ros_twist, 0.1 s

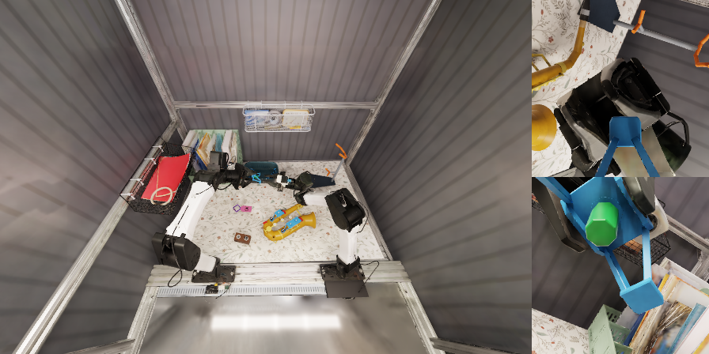R 379 49 264, 10 98 19, 84 -19 51, 22. L 348 111 326, 37 -80 -48, 40 -33 86, 31. Camera -125 54 897, 63 0 -77, -1 -100 -1

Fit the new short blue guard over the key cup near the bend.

right_twist: {linear: {x: 0.000, y: 0.000, z: 0.000}, angular: {x: 0.00, y: 0.00, z: 0.00}}
right_gripper: {position: 0.022}
left_twist: {linear: {x: -0.101, y: -0.077, z: -0.034}, angular: {x: 0.38, y: 0.29, z: -0.09}}
left_gripper: {position: 0.000}
